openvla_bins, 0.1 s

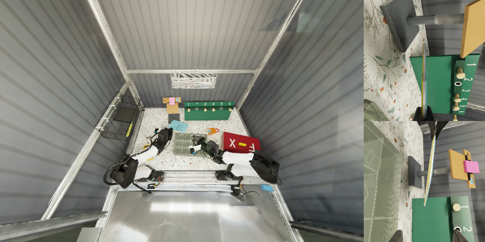R 98 144 827, -65 -45 61, 0 -81 -59, 46. L -92 71 892, 27 -50 83, 15 -83 -55, 4. Camera 897, -2 -61 -79

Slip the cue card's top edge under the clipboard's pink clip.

126 127 129 128 128 127 122 129 127 127 129 131 129 0
